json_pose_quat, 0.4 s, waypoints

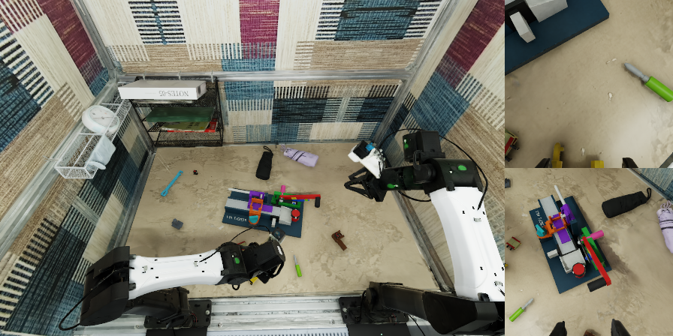R 271 -213 326, 44 59 -68, 79 -61 -2, 32. L 135 24 102, 39 -36 -84, -69 -73 -1, 46. Camera -109 69 863, 63 0 -78, -2 -100 -1
{"right": {"position": [0.271, -0.213, 0.326], "rotation": [0.185, -0.825, -0.399, -0.354], "gripper": 0.032}, "left": {"position": [0.135, 0.024, 0.102], "rotation": [0.100, 0.892, -0.355, 0.261], "gripper": 0.046}}

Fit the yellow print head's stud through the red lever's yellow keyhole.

{"left": {"position": [0.097, 0.073, 0.090], "rotation": [0.062, 0.910, -0.375, 0.168], "gripper": 0.045}}
